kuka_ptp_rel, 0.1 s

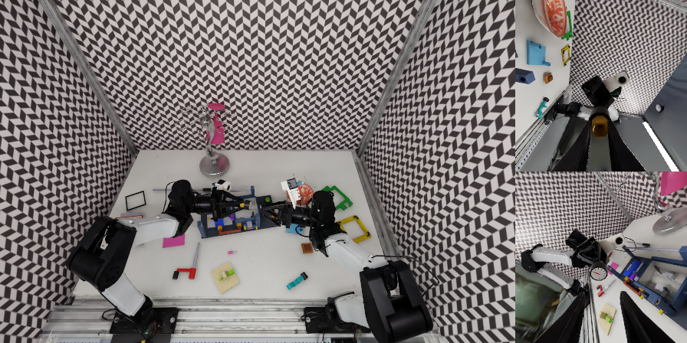R joints 14 75 31 36 -61 38, 277 -81 214, 25 97 -8, 65 -23 -72, 49. L joints -25 98 45 53 66 -105, 298 0 216, 0 -100 1, 26 1 97, 21. Camera -107 -60 880, 63 0 -77, 0 -100 -1

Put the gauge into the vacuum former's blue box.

R: PTP_REL {A1 0.02, A2 0.11, A3 0.04, A4 0.06, A5 -0.18, A6 -0.01}
R: GRIP(48.3)
L: PTP_REL {A1 -0.04, A2 0.03, A3 -0.04, A4 0.04, A5 -0.05, A6 0.00}
L: GRIP(8.9)
